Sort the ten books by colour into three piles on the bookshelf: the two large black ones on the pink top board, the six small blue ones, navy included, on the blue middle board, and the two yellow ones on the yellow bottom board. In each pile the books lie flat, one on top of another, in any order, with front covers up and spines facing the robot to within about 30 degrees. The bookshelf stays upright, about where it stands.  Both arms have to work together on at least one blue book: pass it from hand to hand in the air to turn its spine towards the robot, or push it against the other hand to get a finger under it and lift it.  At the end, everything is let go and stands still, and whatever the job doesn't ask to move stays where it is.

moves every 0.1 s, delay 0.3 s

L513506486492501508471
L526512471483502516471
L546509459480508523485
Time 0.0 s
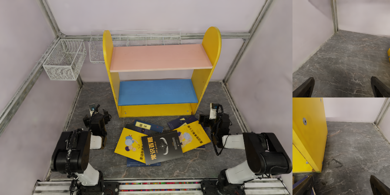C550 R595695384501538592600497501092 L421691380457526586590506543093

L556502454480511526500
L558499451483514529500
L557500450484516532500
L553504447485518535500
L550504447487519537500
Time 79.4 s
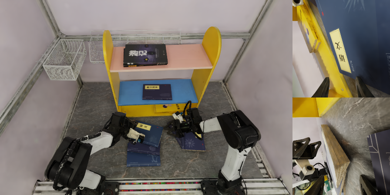C550 R530710361409541506541591496058 L485703364550566556458575450042

hold
hold
L504501507502500499513
L509504513504500499513
R493500501499502499500 L508510512503500499508
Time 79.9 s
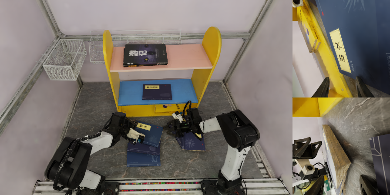C550 R530710361409540506540592497058 L485703364550566556458575450042

R486500503498504498500 L506513510
R480499503499503498500 L502516502499499500500
R478498505 L499522495496499502500
R478494509503502503500 L497526489493500503500
R476490512504502506500 L495530484491500504500
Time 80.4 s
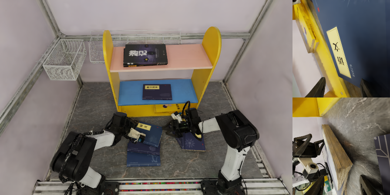C550 R527710360409541506541591495058 L486706367550564558459577451055

R477492510504501506500 L495530483490500504500
R479494507503500506500 L495529482490500505500
R485494508503501504500 L494529482489500505500
R489495507503501503500 L494529482489500505500
R492495506503500502500 L495530481488500505500
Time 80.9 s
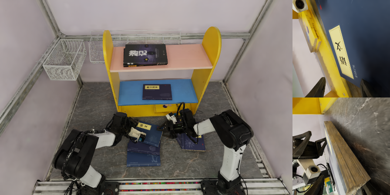C550 R519710360408538505538593495058 L486706368551562560460579453055

R493495506503500502500 L495530481488500505500
R493495505503500501500 L495528482489500504500
R493495505503500501500 L495526482490500504500
R494495505503500501500 L495526482490500504500
R495495504503499501500 L495526482489500504500
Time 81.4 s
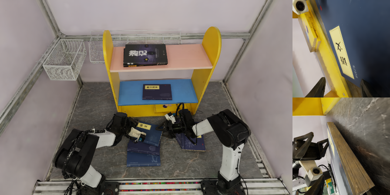C550 R518710360407536506536593494058 L486706368550562560460578453055

R497495503 L496525482489501504500
R497495503 L496525482489501504500
R498495502 L497525481489501503500
R498495501 L497525481489501503500
R499496500 L497525481489501503500
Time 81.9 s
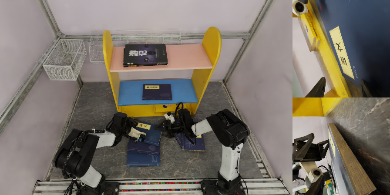C550 R517710361407536506536593495058 L485706369550562561460578453055

R499496500 L497525481489501503500
R499496500 L497525481489501503500
R499493500502499504460 L496517479489502503500
R499489500502499506460 L496509477488502503500
R500488500502499508461 L497498477489503502500
R502491499500500508481 L498490479491504502500
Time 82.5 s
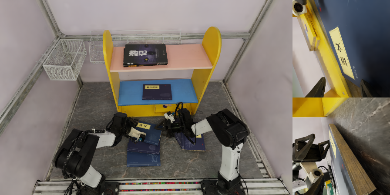C550 R517709362407536507536593496040 L485706369549562561460578453055

R506497498499501506490 L493486474493504500500
R510510495495503501495 L486490465493505500500
R512512495493503502495 L482474475503497497500
R512509496493503503495 L479462488511490494500
R512508496493503504495 L497455488521487489500
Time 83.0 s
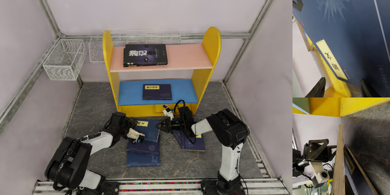C550 R515702363403524506524597504006 L483702361549567556458574448055

R512506496493503504495 L511452484529485485500
R513506497492503503495 L525452476532488482500
R515508498491504503495 L529446477535488479500
R516501498491505502495 L527437483533487476500
R516496498491505502495 L526431484531488474500
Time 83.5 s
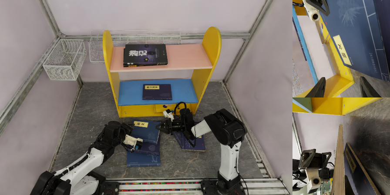C550 R515702361402519505519598503006 L484691349550548572469588463055

R517483497493506503495 L525432491526487474500
R519469497496506505495 L525438495521487476500
R524460496497507506495 L522454495514489482500
R528459496497508507495 L521464493510492486500
R531463496496509506495 L511463497509494487500
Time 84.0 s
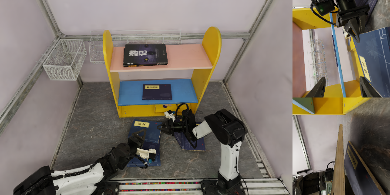C550 R517698360401516506515599497006 L501677338555514582486599492055

R532467496495509506495 L503467502508494488500
R532467496495510506495 L498473505506495490500
R532468496496510506495 L498477505505496492500
R530471496496510506495 L499480503504497493500
R529475497496509506495 L500481503504498494500
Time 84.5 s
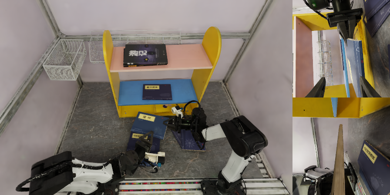C550 R526681359401506514506600499006 L507674336553507585491600497055

R525483498496509504495 L501484502503499495500
R522488499496508503495 L501488502502499496500
R516495500496507502495 L501494500
R513502501495506501495 L500498500
R510507501494505500495
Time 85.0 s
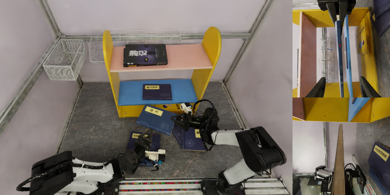C550 R533669357402499520499600502006 L507670337551502586496600500055

R510507501494505500495
R510507502495505500495
R510507502495505500495
R508505502496504500495
R505502501497503500495
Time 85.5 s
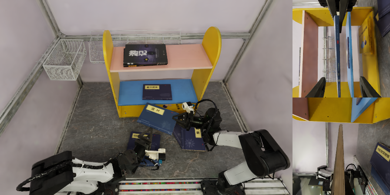C550 R534668357402498521498600502006 L507669337551501586498600501055

R502500501
R501501502
R501503502
R501504502
R500503501
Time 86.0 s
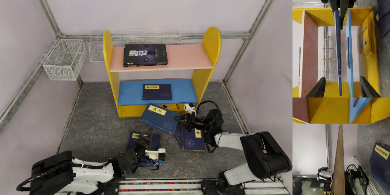C550 R536669357403498524498600499006 L507669337551501586498600501055

R500502501
hold
hold
hold
hold
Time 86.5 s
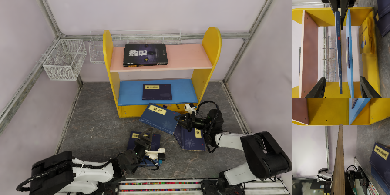C550 R537669357403499525498600498006 L507669337551501586497600501055

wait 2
L507499507
L514497513500499498500
L518499521
L518501524
L514499525501500498500
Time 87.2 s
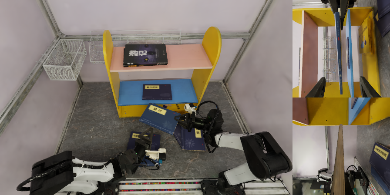C550 R537669357403499525498600498006 L508669338550501587496600500055

L512498524501500497500
L508496515501501497500
L505497507501501497500
L503498501
L503498500
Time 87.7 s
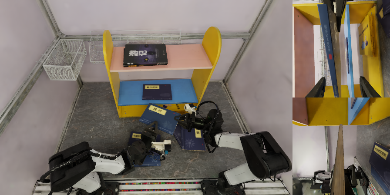C550 R537670357403499525498600497006 L513670349546503589495600499055

L503499500
L502500500
hold
hold
hold
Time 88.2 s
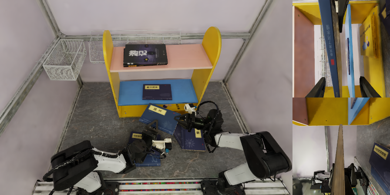C550 R537670357403499525498600497006 L514670349547502588496600500055

hold
hold
L499502501
L499502501
hold
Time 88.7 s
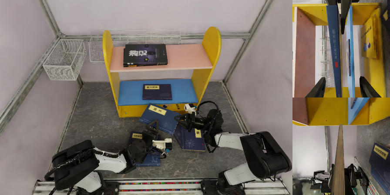C550 R537670357403499525498600497006 L514669349548500588498600501055

hold
L500501500499500501460
L500501500499500501460
L501502501500500501463
L501501501500500501483
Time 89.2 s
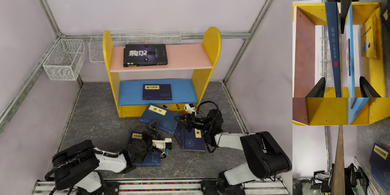C550 R537670357403499525498600497006 L514669349548501588498600500037

R500498500 L501503501499500502495
L501504501500500504495
L501503501500500504495
L501504501500500504495
L501503501500500504495
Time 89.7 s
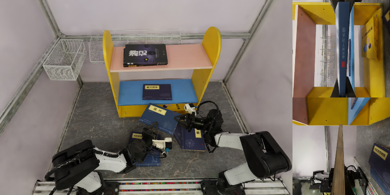C550 R537670357403499525499600499006 L514669349548500588501600500005

L501503501500500504495
L501503501500500503495
L500503500500500503495
L500504500500500503495
L500504500500500503495
L500504500500500503495
L500504500
L500504500500500503495
L500503500
L500503500
R500500500500500501540 L500503500
R500500500500500501540 L500504500
R500500500501500500538 L499502499
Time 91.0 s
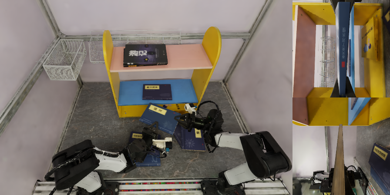C550 R537670358403499526499600498006 L514669349548500588500600500005

R500501499502500500512 L499494499500500495495
R500501500502500499506 L499493500500500494495
L499491500500500493495
L499491500500500493495
L499491499500500493495
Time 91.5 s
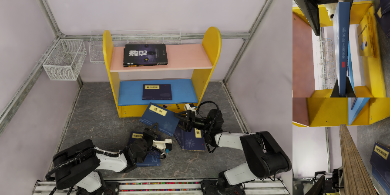C550 R537669358403499526498600496056 L514672349548505588491600500005

R512501491501497500500 L499492499501500494495
R524501483500494500500 L499492499501500495495
R537508485498498498500 L499492499501500496495
R543514488495503496500 L499493499501500497495
R538516493495508494500 L501494514500496498495
